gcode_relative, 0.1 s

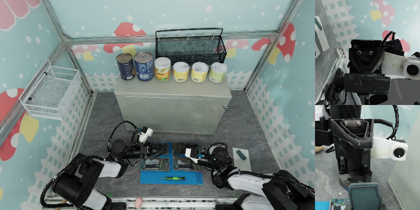R 205 -23 195, 24 97 0, 94 -23 27, 26. L 214 41 197, 2 -100 7, -25 6 97, 77. Camera -91 35 908, 62 3 -78, 2 -100 -3

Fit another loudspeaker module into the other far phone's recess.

T1 G91 G1 X0.2 Y0.1 Z2.0 A0.4 B-0.3 C0.0 S21.9
T2 G91 G1 X0.0 Y0.0 Z0.0 A0.0 B0.0 C0.0 S77.6
